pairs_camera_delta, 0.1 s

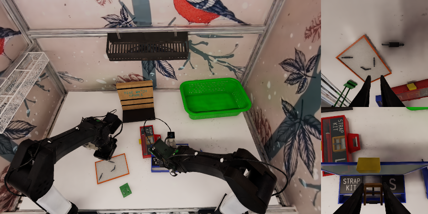R 48 235 864, 1 15 99, 100 -1 -1, 38. L -239 229 860, -2 64 77, 28 -73 62, 21. Camera 876, -1 -63 -77

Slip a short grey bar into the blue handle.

R: position x=+0 y=+0 z=+0 rotation rx=+0.2 ry=+0.0 rz=+0.0 grip=-38 | L: position x=+0 y=+5 z=+2 rotation rx=+0.6 ry=+0.9 rz=-2.0 grip=-2
